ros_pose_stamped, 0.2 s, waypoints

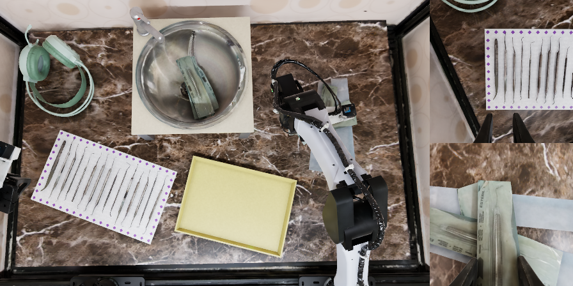R 450 -285 33, 7 -63 -77, -99 -14 2, 43. L 292 482 151, 30 -12 -95, -34 -94 1, 20. Camera 282 2 885, 13 1 -99, -1 -100 -2
right_pose: {position: {x: 0.4501, y: -0.2851, z: 0.0325}, orientation: {x: 0.711, y: -0.617, z: 0.250, w: 0.228}}
right_gripper: {position: 0.0431}
left_pose: {position: {x: 0.2925, y: 0.4817, z: 0.1507}, orientation: {x: 0.971, y: -0.172, z: 0.162, w: 0.033}}
left_gripper: {position: 0.0202}

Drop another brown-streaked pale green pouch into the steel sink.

right_pose: {position: {x: 0.4468, y: -0.2849, z: 0.1016}, orientation: {x: 0.717, y: -0.608, z: 0.258, w: 0.226}}
right_gripper: {position: 0.0280}
left_gripper: {position: 0.0205}
